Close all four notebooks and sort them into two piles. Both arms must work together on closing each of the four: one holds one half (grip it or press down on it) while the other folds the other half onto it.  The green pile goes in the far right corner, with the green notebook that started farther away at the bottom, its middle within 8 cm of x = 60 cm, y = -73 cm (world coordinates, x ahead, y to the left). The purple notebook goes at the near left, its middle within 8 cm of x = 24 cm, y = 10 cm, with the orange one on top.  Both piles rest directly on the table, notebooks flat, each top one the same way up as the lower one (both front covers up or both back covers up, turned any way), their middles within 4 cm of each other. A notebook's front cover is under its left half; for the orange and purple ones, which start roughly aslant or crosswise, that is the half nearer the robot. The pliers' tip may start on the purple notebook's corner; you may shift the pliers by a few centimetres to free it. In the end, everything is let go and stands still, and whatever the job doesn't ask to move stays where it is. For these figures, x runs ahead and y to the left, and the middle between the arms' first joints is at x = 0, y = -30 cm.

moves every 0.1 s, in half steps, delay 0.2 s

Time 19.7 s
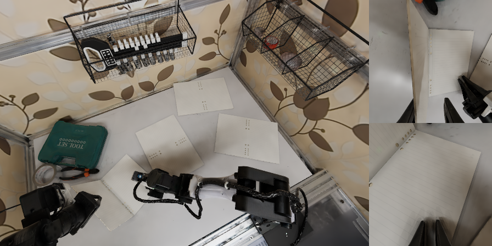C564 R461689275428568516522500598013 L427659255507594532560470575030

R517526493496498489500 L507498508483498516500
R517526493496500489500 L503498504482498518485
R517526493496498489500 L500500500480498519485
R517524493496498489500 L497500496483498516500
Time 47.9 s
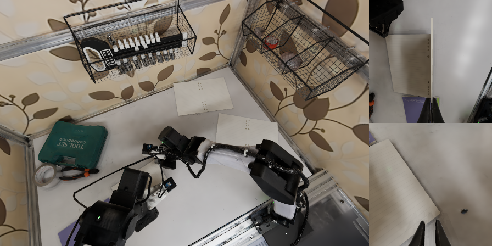C564 R469681293432574495500507600013 L471650251509599513558505419002

R345368448506490538500 L395474469515520505499
R363388456504490533500 L404478478518522509499
R386416456501490525500 L416480481522526510499
R398434453499490520500 L420480481523526513499
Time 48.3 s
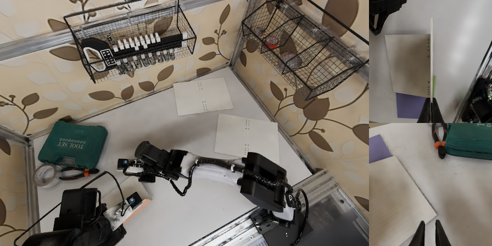C564 R446671280424565492492502600013 L450648239515598510566498425002

R404434442499488520500 L421478475523526516499
R403424435500488522500 L419480470523524518499
R408426415499486524500 L422488451522526519499
R414432403499486524500 L425494435521528521499
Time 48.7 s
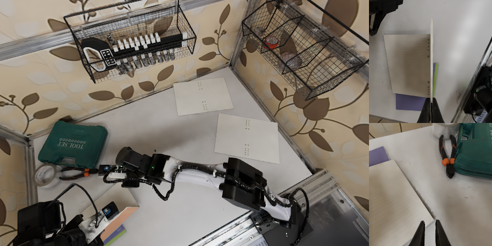C564 R435673275424565490488503599013 L440647233517598511568497427002

R436460398499486524500 L445508429518532522499
R453482400498488523500 L460516432516534523499
R467482417499490526500 L477518447516536523499
R471476435498492528500 L482514460514534522499
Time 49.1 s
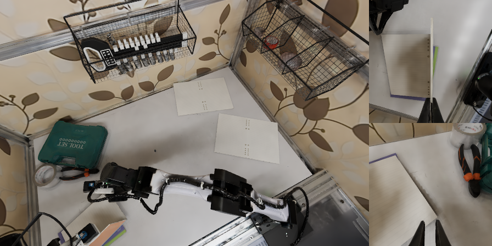C564 R426677262425564485482502598013 L431649221518597515571498429002

R470462452499494530500 L483506476515532525499
R467450462498494532500 L483504485513530524499
R467444473499496529500 L482500496511526523499
R471442477499496526500 L481496502509524522498
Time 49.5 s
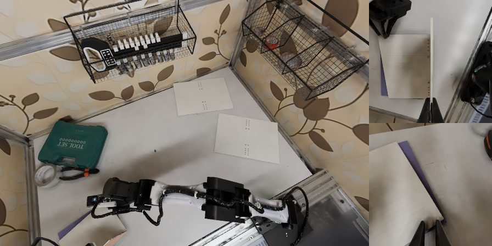C564 R427685253425564482479503598013 L431653212519597516568499427002

R471440482498496521500 L481496507507524521498
R474440481498496521500 L481494507507522521499
R474438481498496521500 L481494507507522521498
R474440481498496521500 L481494507507522521498
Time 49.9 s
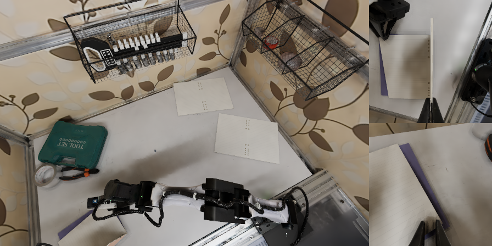C564 R426685252423562482479502598013 L431653211518597517567500426002

R476442482499496520500 L481496507508520520498
R480446486498496517500 L481496507507516519498
R484454492498498513500 L482500505503512512498
R489460499499498511500 L488500503500506509498
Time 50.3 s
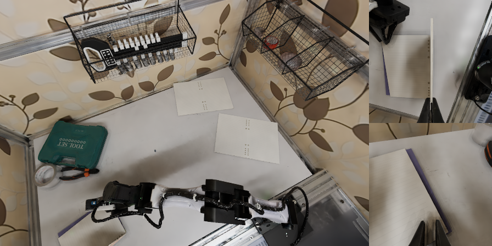C564 R424684251421559482478501598013 L430652212515597519563505422002

R491464500498498508500 L492500503
R493466501499498506500 L496500500
R495470502
R496476503
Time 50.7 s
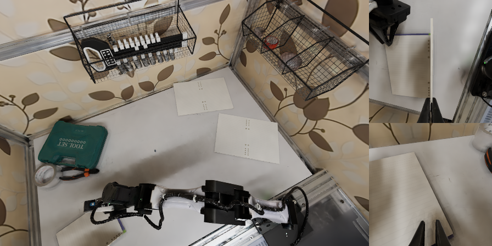C564 R423682250420557481477501597013 L428653212511598519559509420002

R501484503
R503488504
R503488504
R503494504
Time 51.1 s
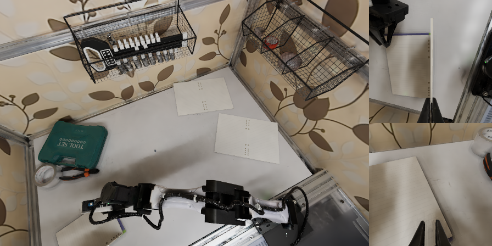C564 R422680250419555480477501597013 L428653212511598519559509420002

R503502504
R504510502
R504512502
R504510502
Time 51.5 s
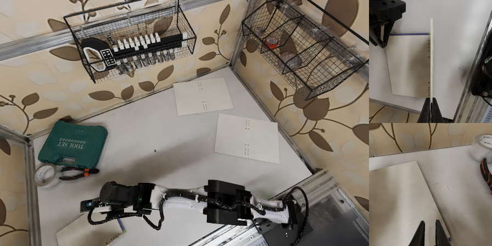C564 R422677250418554480477501597013 L428653212511598519559509420002

R502510501
R502508501
R501508498
R500506500
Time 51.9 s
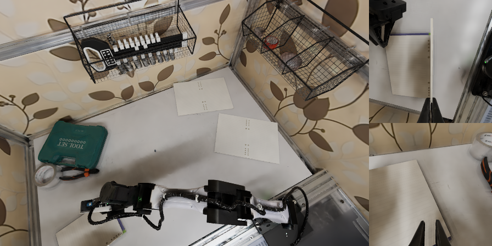C564 R423678250419555480477501597013 L428653212511598519559509420002

R500506500
R501520503 L502504501
R500536500 L502510501
R500552500 L502516501
R501566498 L500520500
R503582499 L500520500
R505596498 L500516500
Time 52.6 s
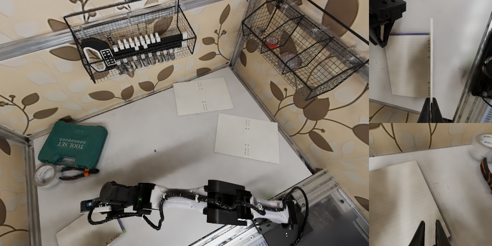C564 R422677250418553480477500597013 L428654212511598519559508420002

R507602499 L500512500
R507596499 L500510500
R507584499 L492508512492500494499
R505574498 L485508522482500487499
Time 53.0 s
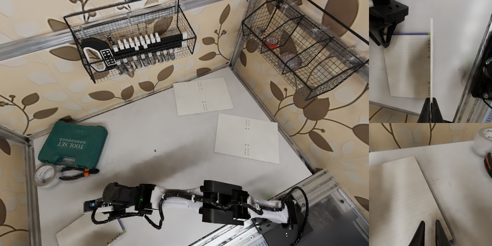C564 R422683250418553480477501597013 L428655212511598518559508420002

R505564498 L474508536470500479499
R507558499 L468506542464500474499
R507556499 L470506539469500476515
R509554500 L475508533474498481515
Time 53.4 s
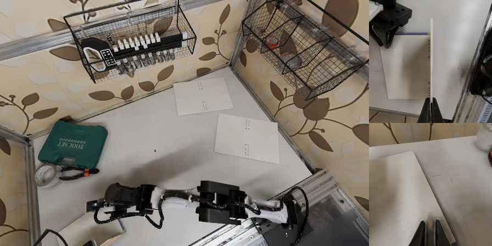C564 R422686250418553480477500597013 L425655217521598505559491420002

R510556498 L478508527482500487529
R510556498 L482502524485500490518
R510552498 L485508522486500491526
R509540500 L487516523486500491517
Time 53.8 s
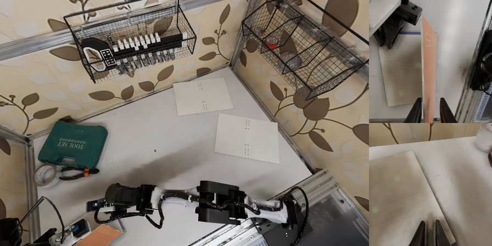C564 R422687250417552480477500597013 L420657223528596496558480421028

R523512516500502491500 L489526519490500493525
R538484532501502489500 L489534519494500495517
R560470560498508486511 L486544520496500498523
R578458587497514483511 L481554526498502499515
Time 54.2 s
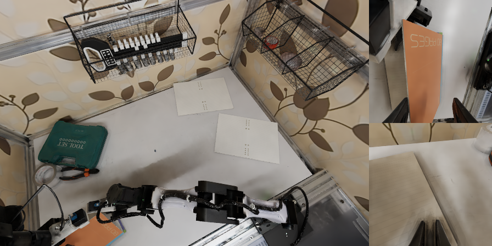C564 R421688250416550480476500597013 L417660227532595492558474422061

R594442614494524484526 L477572533498502499508
R601426627494530488520 L475584534
R599400626495534496529 L478588532
R598392623496536500519 L483584525
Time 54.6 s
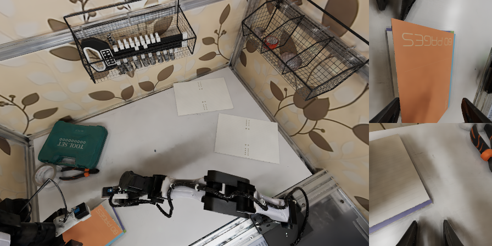C564 R434689263420558485484504599037 L414667232532594491557474423080

R598388619496536503530 L487562523
R601392618496538505520 L488542521
R608402617496538503516 L487522523
R614412613495538502506 L482510527
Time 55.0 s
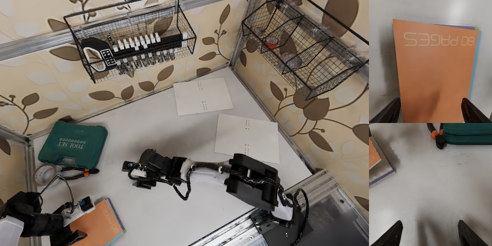C564 R453683282423563497502508600075 L411679236532594491557473423080

R606420602496534500500 L479486530505500504500
R598426592497532501500 L483468525508500506500
R576432568499524502500 L493448514512502508500
R562438550499520502500 L501430507515502510500
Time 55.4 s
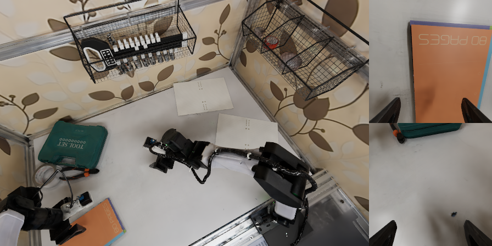C564 R473676303426566511525512596085 L407679241529595493558476422080

R535442528500512504500 L506438501514502507500
R516446512502506505500 L507452499511502505500
R503448504504502506500 L507474499
R500448500505502509500 L509488500
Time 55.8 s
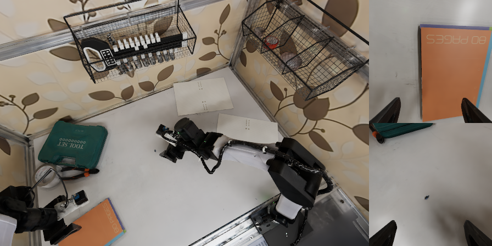C564 R481675309428568515532513594085 L406673242524597498559484421080

R497446501505502509500 L509490500
R496444503506502510500 L509490500
R496446505506502510500 L506490501
R496460505505502507500 L504492502
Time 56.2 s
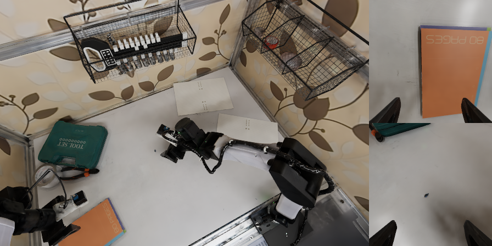C564 R482674309429568515533513594085 L406671242524597499559484421080

R496482503 L502492501
R497498501 L501494503
L499494502
hold
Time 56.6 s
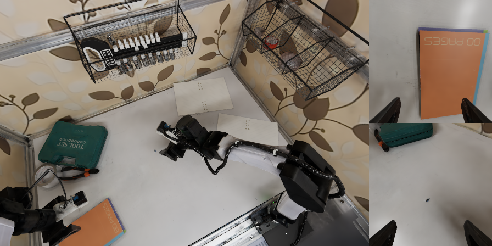C564 R481668310426565517533512594085 L407671242525597499559484421080

hold
hold
hold
hold
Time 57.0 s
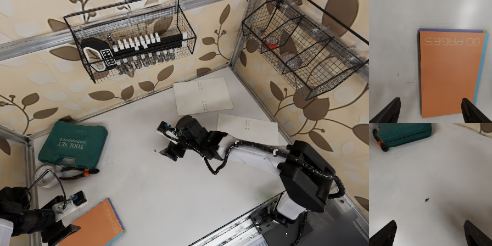C564 R481668310426565518533512594085 L407670242525597500559485421080

hold
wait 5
R509506509499504497500 L514502518503496495495
R519508516497508496500 L529504536506492492495
R536510531498516495500 L556506572511484487488
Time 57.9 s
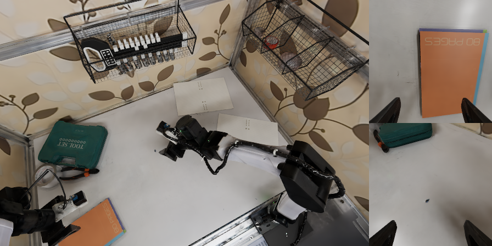C564 R481668310426565518533512594085 L407670242525597500559485421079

R553512546497522492500 L577508602515478483491
R571516559497528492500 L594512628519472480486
R584518565495530491500 L600514642521466479491
R589516563495530491500 L600516651521464479486
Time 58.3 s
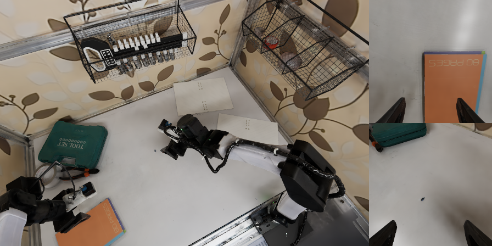C564 R484669313429567522539512592085 L416670252529595505560486421065

R589510559495530491500 L600520655519462478491
R588504558495528491500 L599520659520460476486
R587504555495528491500 L596518664522460477491
R587506553495528491500 L595514666526460479486
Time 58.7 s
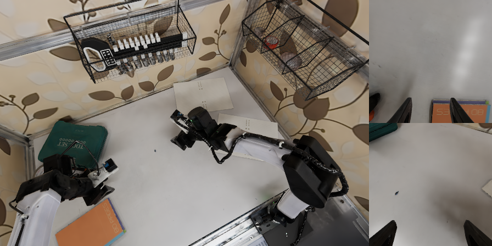C564 R495672324436570531552511584085 L434670272536592518566489426048

R587506553495528491500 L595510670527460482491
R587502555495528493500 L595508670527462482486
R587500555495528493500 L596506673528462483491
R585494559495528493500 L594508674528462483486
